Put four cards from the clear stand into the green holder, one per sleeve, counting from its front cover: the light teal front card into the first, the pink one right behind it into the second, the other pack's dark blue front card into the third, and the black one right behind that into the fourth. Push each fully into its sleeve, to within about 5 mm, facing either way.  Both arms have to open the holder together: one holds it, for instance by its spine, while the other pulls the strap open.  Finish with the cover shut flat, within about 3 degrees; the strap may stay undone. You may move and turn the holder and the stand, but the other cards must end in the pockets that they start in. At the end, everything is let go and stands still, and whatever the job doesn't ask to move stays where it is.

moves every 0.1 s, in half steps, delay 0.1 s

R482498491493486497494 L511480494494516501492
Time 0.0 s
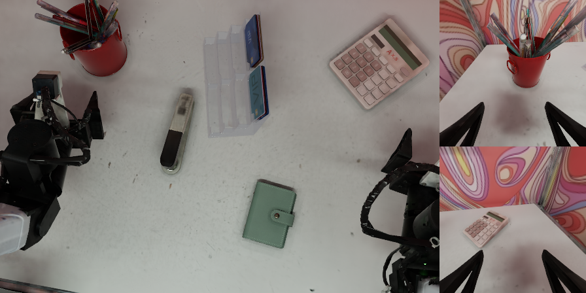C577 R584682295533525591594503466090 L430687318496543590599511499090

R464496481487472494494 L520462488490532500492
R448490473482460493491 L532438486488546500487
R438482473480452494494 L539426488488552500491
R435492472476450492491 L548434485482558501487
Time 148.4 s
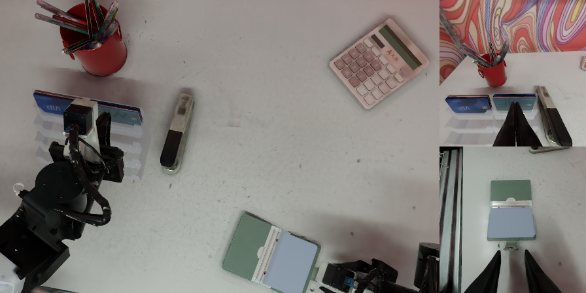C577 R541698239437573527541502591037 L452673303516537592598503482000

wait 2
L502498510
L503498518
L505500524
L506502519
L506502519
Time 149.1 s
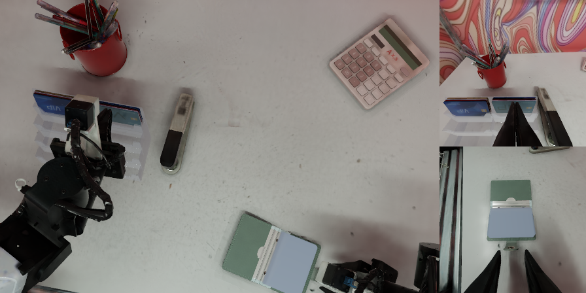C577 R541698239437573527541502591037 L452673305515537592598503482000

L508498519
L508498523
L509496525
L508496521
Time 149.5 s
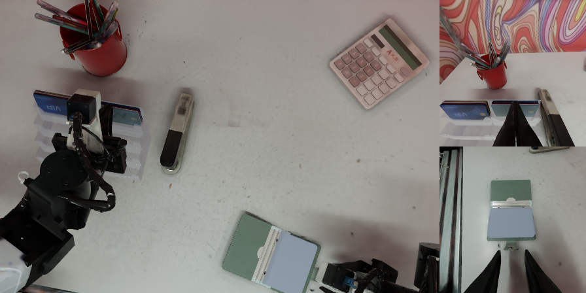C577 R541698239437573527541502591037 L452673307515538591599503483000

L509494515
L508496509
L507498507
L505498507
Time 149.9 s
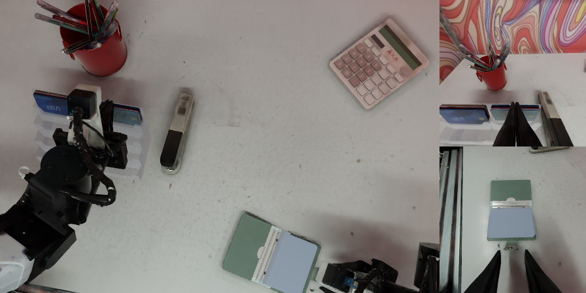C577 R541698239437573527541502591037 L453673308515537592599502483000

L505498507
L505498505
L505498503
hold
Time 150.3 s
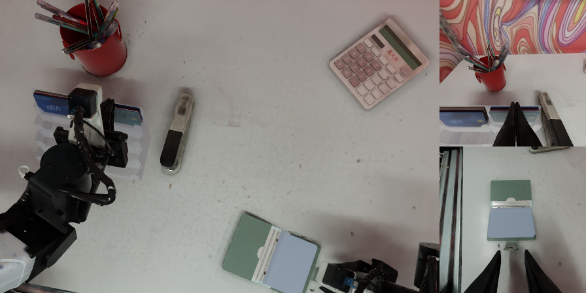C577 R541698239437573527541502591037 L453673309516537592598502482000

hold
hold
L498504500
L498510498
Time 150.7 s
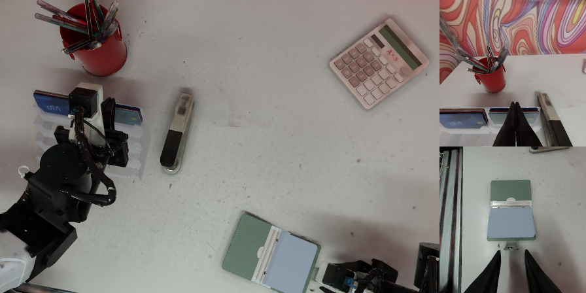C577 R541698239437573527541502591037 L453673309516536592598503482000

L498514498
L498518498
L497522496
L495526493
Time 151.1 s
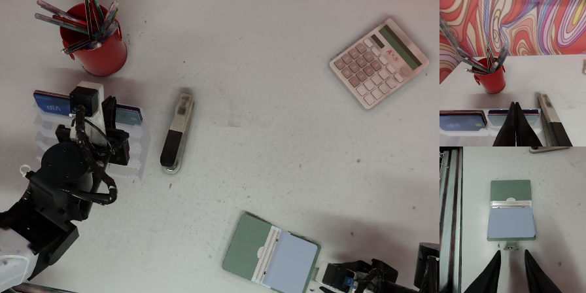C577 R541698239437573527541502591037 L454673310516535592598502482000

L494524491
L494522489
L494520489
L492520489494498501500
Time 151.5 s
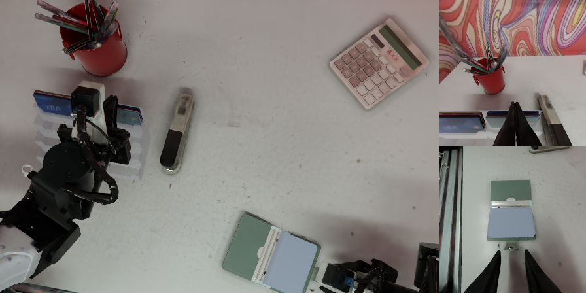C577 R541698239437573527541502591037 L454674311517534593598502482000

L492522489494498503500
L493522487494500503500
L494522489494500501500
L497514493
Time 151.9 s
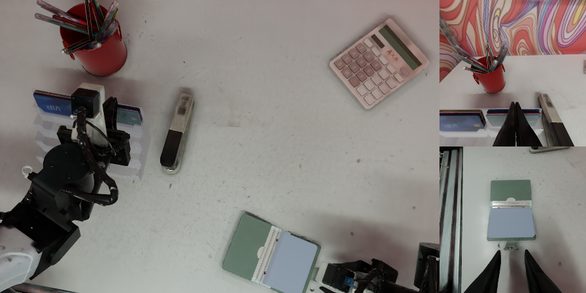C577 R541698239437573527541502591037 L453675310516535592598502482000

L499506496
L500504498
L500504498
L498504498
L498504498
L498504498
L498504498
L498504498
L498504498
L500504498
L498504498
L500504498
L500504498
L500504498
L500504498
L500504498
L500504498
L500504498
hold
L499504494
L498504490
L498504488
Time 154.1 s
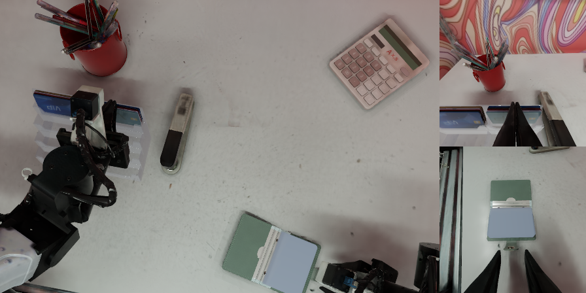C577 R541698239437573527541502591037 L453676309517536592598501482000

L500504488
L498504488
L498504488
L497504486
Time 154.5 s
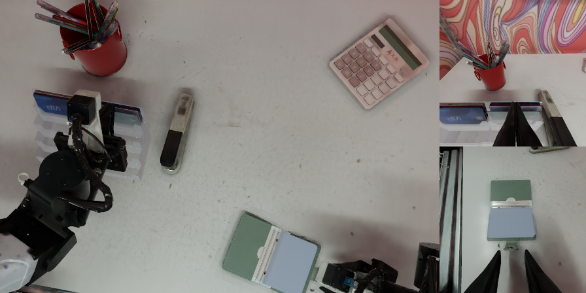C577 R541698239437573527541502591037 L452676308517535592598501482000

L500506488
L499506486
L500506488
L500506490
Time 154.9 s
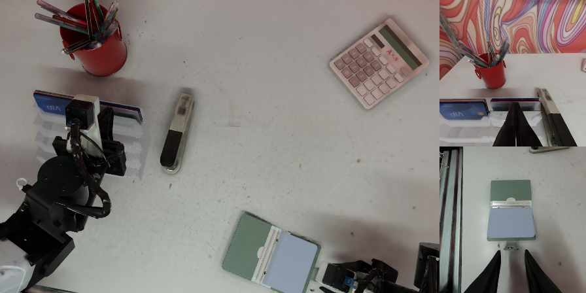C577 R541698239437573527541502591037 L452676306517535592598501481000

L499506494
L499506496
L499506496
L500506498
L500506498
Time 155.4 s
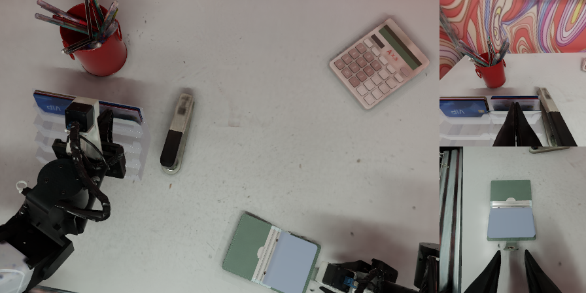C577 R541698239437573527541502591037 L452676305517535592598501482000

L500506498
L500504498
L500504498
L500504500
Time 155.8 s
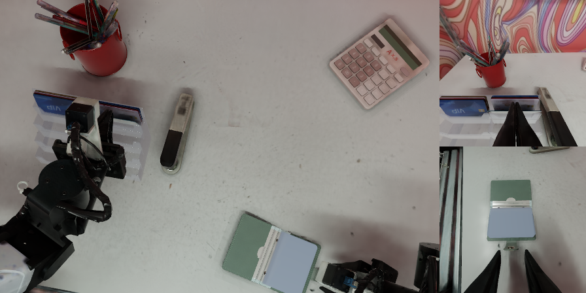C577 R541698239437573527541502591037 L452676305516535592598501482000

hold
hold
hold
hold
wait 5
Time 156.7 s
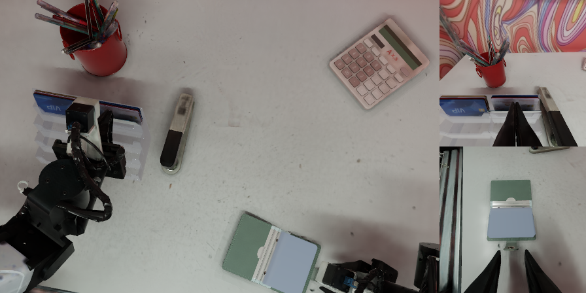C577 R541698239437573527541502591037 L452676305516536592598502482000

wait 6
L502492498
L502480498
L499472496497504505500
L499464494497508507500
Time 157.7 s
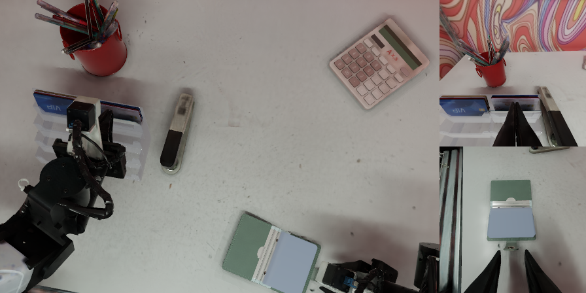C577 R541698239437573527541502591037 L452676305516538591598502482000

L501460494494518513500
L504454497496526519500
L507444503498532521500
L511436504500538522500
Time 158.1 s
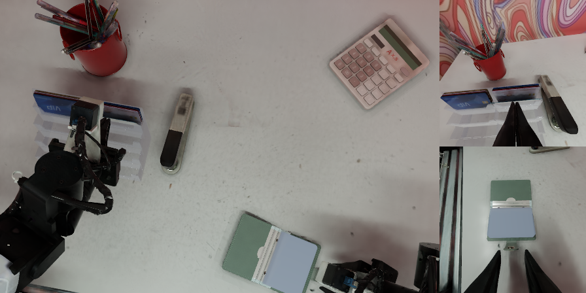C577 R541698239437573527541502591037 L450677302518550585596510474000

L515436501500542522500
L515436501501544524500
L516436501501546524500
L515436501501546524500
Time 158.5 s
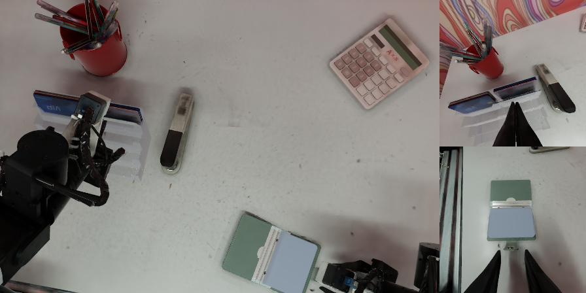C577 R541698239437573527541502591037 L449675300523562575588519456000

L515436501501546524500
L515442501499546525500
L515450503499546527500
L511454504497546527500
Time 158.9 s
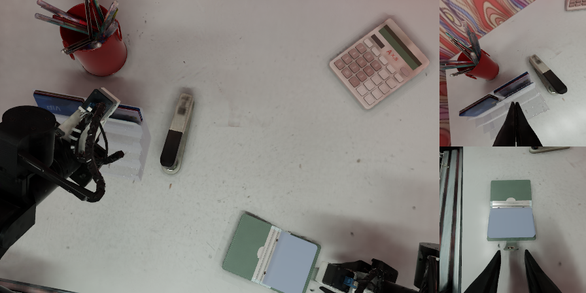C577 R541698239437573527541502591037 L449671298528574561572526435000

L512458508499546527514
L510458510499546525506
L511462514499546525500
L509466517499546525500
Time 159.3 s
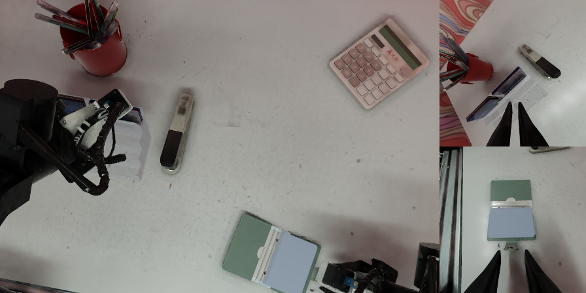C577 R541698239437573527541502591037 L449671297527584548555528421005

L510470520499544525505
L510472520499544525505
L510474522499544525506
L510476522499544525500
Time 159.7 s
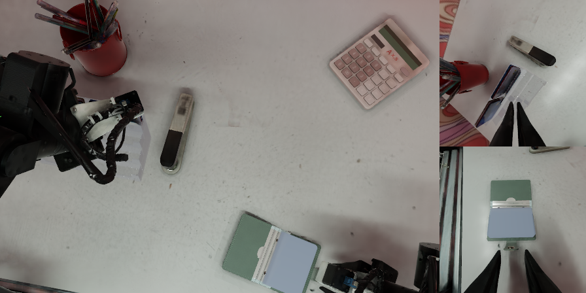C577 R541698239437573527541502591037 L450671298522592533533525409005

L508478523499544527500
L504480522499544527500
L506482521497544529500
L504484522497544529500
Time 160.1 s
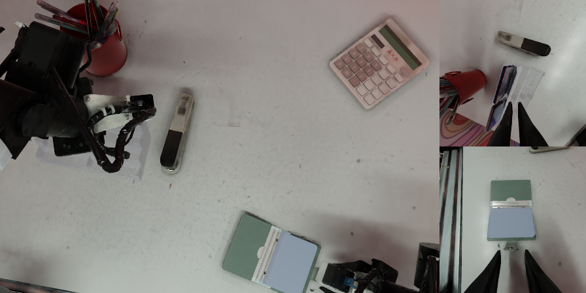C577 R541698239437573527541502591037 L450671299515597520511519402007

L504486522497544529507
L502486520495542529507
L501484516502532522500
L501482516506520511500
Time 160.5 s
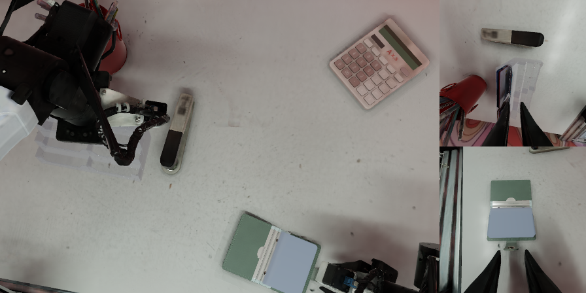C577 R541698239437573527541502591037 L450672301502600509487509401014

L500480512509512504500
L503478518512506500500
L507478523514504497500
L507480523516504497500
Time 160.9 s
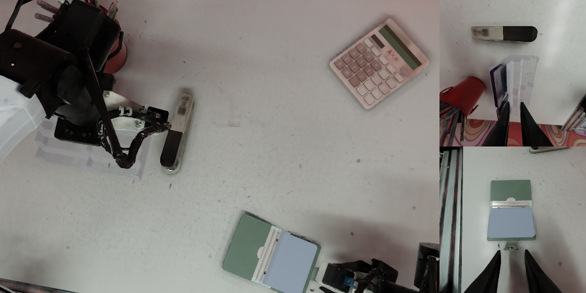C577 R541698239437573527541502591037 L449672300499600507483506402014

L508482523514502497500
L508484519512502498500
L507486515509500496500
L506490509507500497500
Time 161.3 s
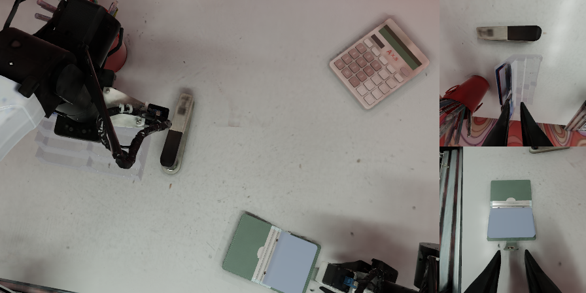C577 R541698239437573527541502591037 L450670302499599511482510402014

L503494504
L500496500
L500496498
L499498496
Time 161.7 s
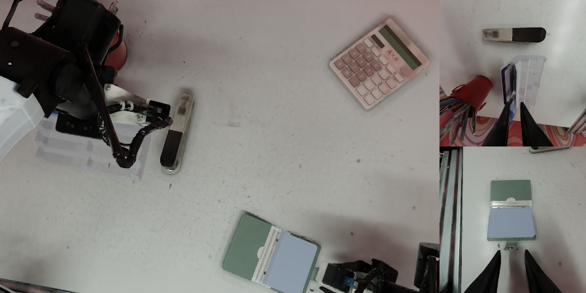C577 R541698239437573527541502591037 L450670303500599513482513403014

L499500496
L499504496
L499504496
L499504496
L499504496
L499504496
L499504496
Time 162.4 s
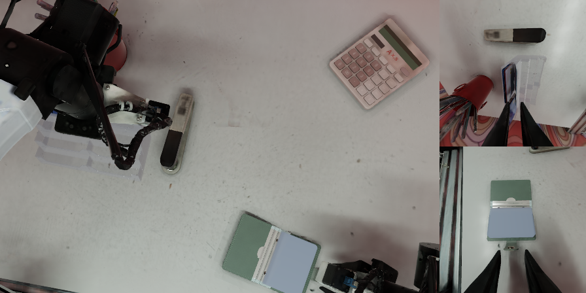C577 R541698239437573527541502591037 L450669303501599513482513403014

hold
hold
hold
hold
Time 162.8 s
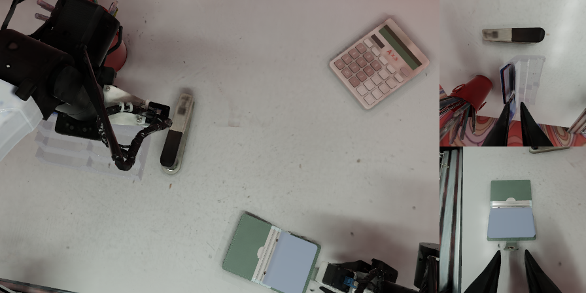C577 R541698239437573527541502591037 L450670303500599513482513403014

L500512500
L500524502502500500500
L500530502
L503522506
L504514511507500497500
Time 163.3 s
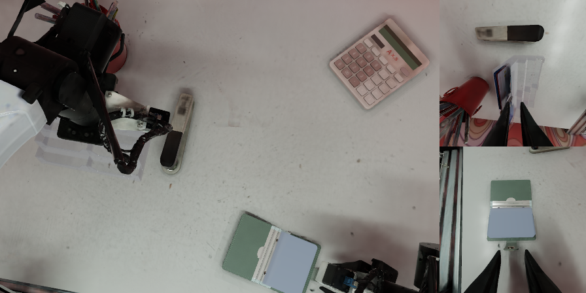C577 R541698239437573527541502591037 L450674301500599511481511402014

L505510513507500497500
L504512511506500499500
L504512511
L502516510
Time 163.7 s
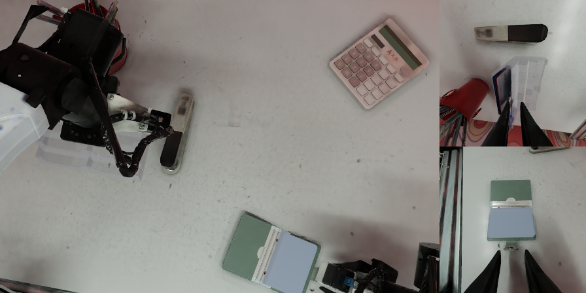C577 R541698239437573527541502591037 L450676302500599513481513403014

L502516510
L502512508
L502506508
L502506508
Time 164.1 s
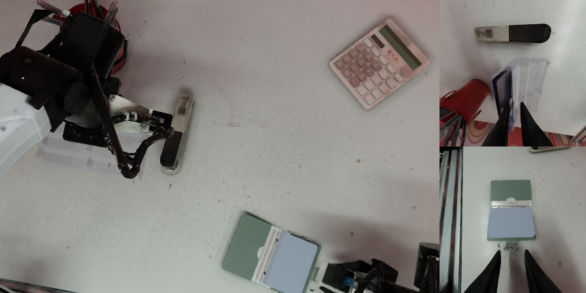C577 R541698239437573527541502591037 L450677302501599514481514403014

L499506506
L499506504
L499506504
L498506502
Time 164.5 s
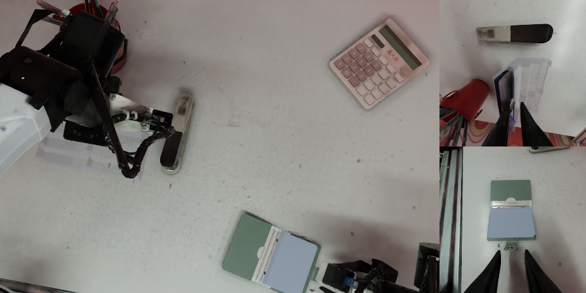C577 R541698239437573527541502591037 L451677303501599515481515403014

L498506502
L500506500
L500506500
L500506500
L500506500
hold
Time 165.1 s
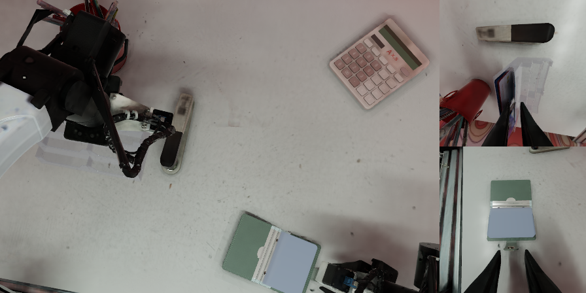C577 R541698239437573527541502591037 L450678303500599515481515403014

hold
L500500500500500498486
L500500500500500500486
hold
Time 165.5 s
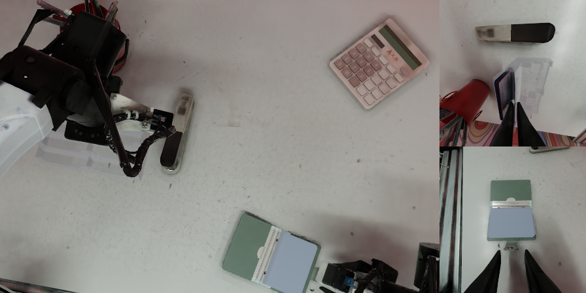C577 R541698239437573527541502591037 L451678303500599515481514403002

hold
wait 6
R486518503500498500500 L499472494
R473536505 L498444490
R473544505 L499420484498498498500
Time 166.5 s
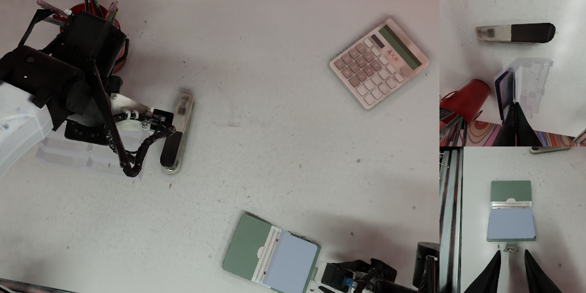C577 R540699239436572526539502592037 L451677303500599514481514403000

R484538513 L501404482
R498520521504506497500 L509416472491492494500
R502508522507506497500 L517432462484486491500
R505504515506504497500 L532456453473478485500
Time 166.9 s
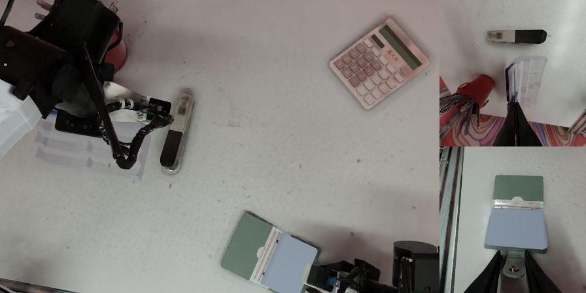C577 R537704239435572523538505592037 L451666303501599514483514402000

R504504509 L543478451464472483500
R505506503502502498488 L551494449459468479500
R505506503500502498488 L555498449457464478500
R504506501500502498480 L557494446459462475500
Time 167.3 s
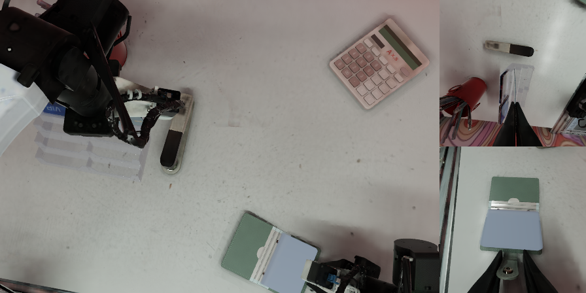C577 R537704240435572525538503592029 L457664299506600501496502400000

R502504502500502498487 L559490448458462473500
R502502502500502498479 L561490447458462473500
R502502502500502498479 L564490451458462473500
R502502502500502498480 L564490451458462473500
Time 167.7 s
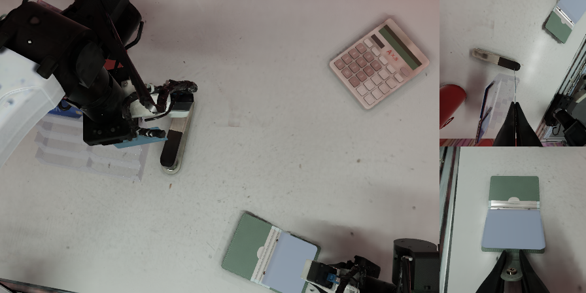C577 R537704240436572525539503592021 L465665292518597484514481403000

L564490451458462473500
L563492449456462474500
L563498445454462472500
R504502509500496498490 L563500447454462472500
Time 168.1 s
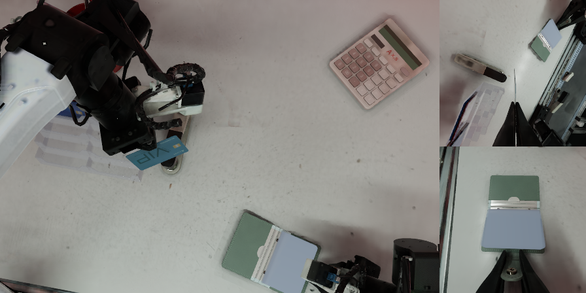C577 R537704240436572525539503592021 L471665287530592474527466410000

R506502519500492498490 L566500451456462472500
R506500531502488498490 L569492454459462469500
R505498538504484499490 L569488454461462469500
R507498537504484499490 L569482454463462466500
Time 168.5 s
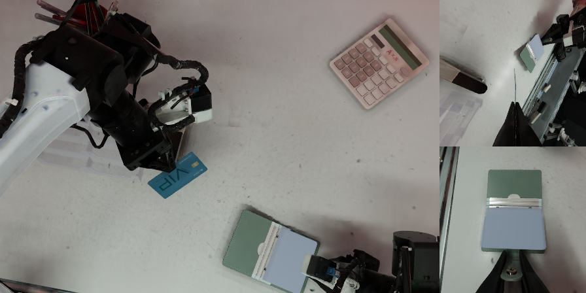C577 R537704243435573522536503593021 L479670280542582462539445426000

R508500533502482500490 L569472456465460466500
R507500523502486498490 L571468458467460464500
R500500500500500500490 L500500500500500500500
R500500500 L500500500500500500500
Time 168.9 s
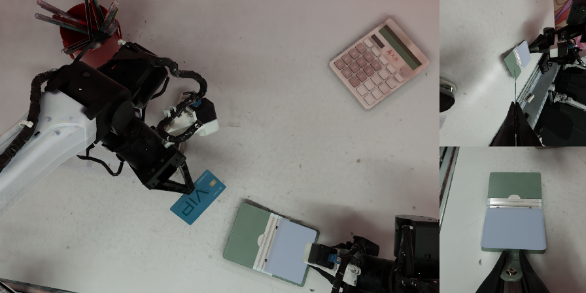C577 R538705247434572519532504595021 L485674273555572457546431444000

L497496505
L497496494
L499494494
L499492496
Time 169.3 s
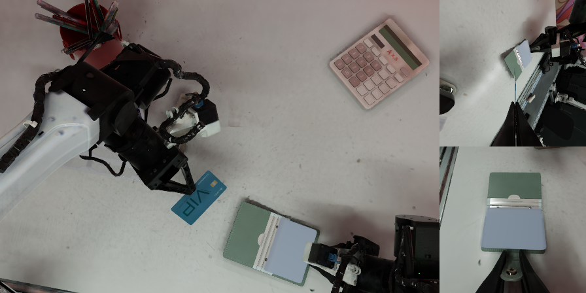C577 R538705247434572520532503595021 L485674273554573458546432443000

L499492496
L517500484488492490500
L537510472479482484500
L554514463469474475500
L570506462467472468500
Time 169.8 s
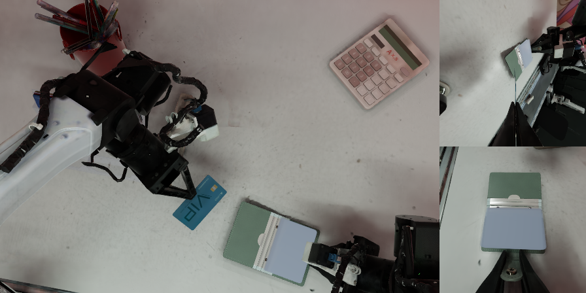C577 R538705247434572520533503595021 L486680270557569455550427453000

L579494468470470461500
L585486473472468459500
L586486479476470458500
L586484483478472459500
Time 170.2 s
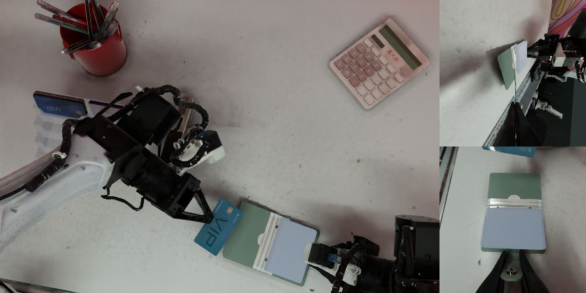C577 R538705247434572520533503594021 L493686262568557454549418471000

L569472499487482466500
L564470506494486469500
L561472509496490470500
L553486498495492474500
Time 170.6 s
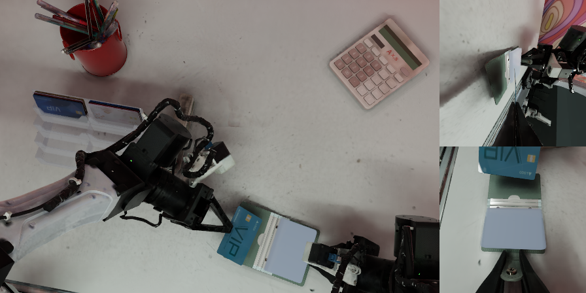C577 R538704247434572520533503594021 L501689260578547459544412484000

L540488494494498481500
L535490499497500482500
L531488502501500484500
L528494497501502485500
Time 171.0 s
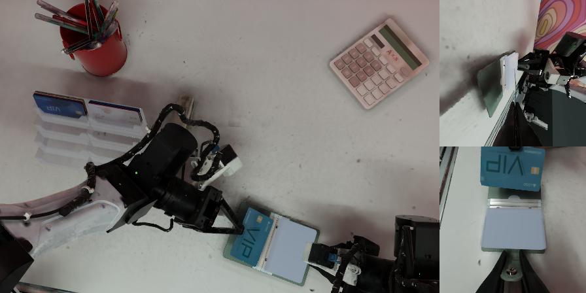C577 R538704247434572520533503594021 L505690259582542461541410488000

L523498492500504488500
L524498495502504489500
L522500496502504489500
L522498496502502489500
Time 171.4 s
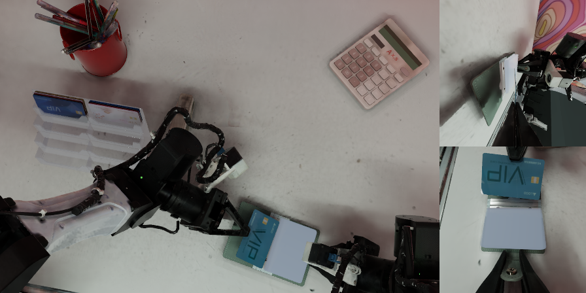C577 R538704247434572520533503594021 L508692258582541460540409489000

L518496497502502489500
L514492499504502491500
L513490502504502491500
L511490502504502491500
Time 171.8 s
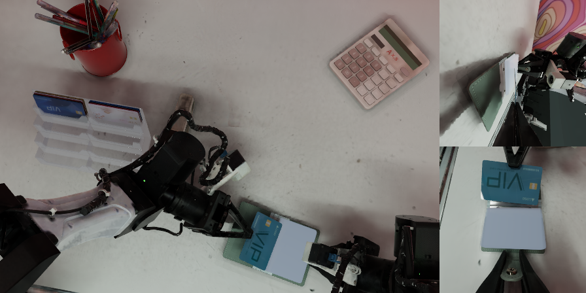C577 R538704247434572520533503594021 L509693258583540460539408490000

L511490502504502491500
L510492500505504493500
L508492498503504493500
L506494499
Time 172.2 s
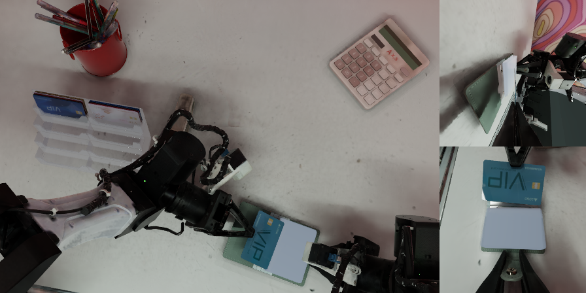C577 R538704247434572520533503594021 L510692258583539461537408489000

L504492501
L504492499
L502494500
L502494500
